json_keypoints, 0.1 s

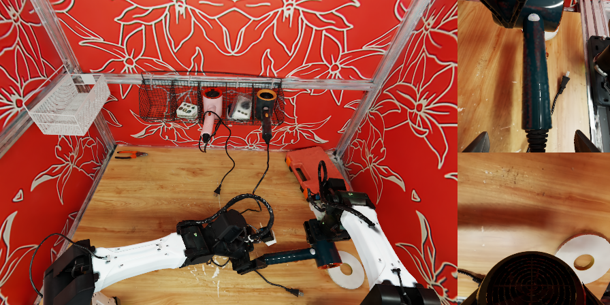R 236 -321 140, 5 -4 -100, 14 -99 4, 73. L 173 -117 169, 9 -77 -63, -99 -13 2, 69. Camera -81 -18 876, 68 0 -73, 3 -100 2
{"right": {"points": [229.4, -316.5, 259.9, 229.5, -274.7, 138.2, 242.2, -367.0, 142.2]}, "left": {"points": [162.1, -24.3, 244.5, 128.6, -123.0, 170.3, 216.7, -111.3, 168.1]}}

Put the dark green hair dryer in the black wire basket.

{"right": {"points": [229.2, -316.4, 259.7, 232.1, -294.9, 138.8, 239.3, -346.6, 141.1]}, "left": {"points": [157.0, -36.5, 231.9, 127.5, -138.6, 160.9, 214.3, -126.2, 161.2]}}
